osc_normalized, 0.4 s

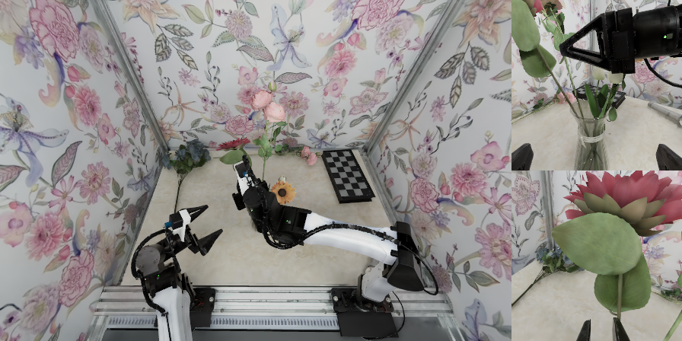R 281 106 352, 91 38 -16, 40 -91 13, 16. L 171 199 285, 57 -82 10, -82 -57 1, 95. Camera -128 62 882, 64 0 -77, 0 -100 0

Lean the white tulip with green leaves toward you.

[-0.295, -0.101, 0.071, -0.002, -0.004, 0.109, 0.67, 0.000, 0.000, 0.000, 0.000, 0.000, 0.000, -1.00]
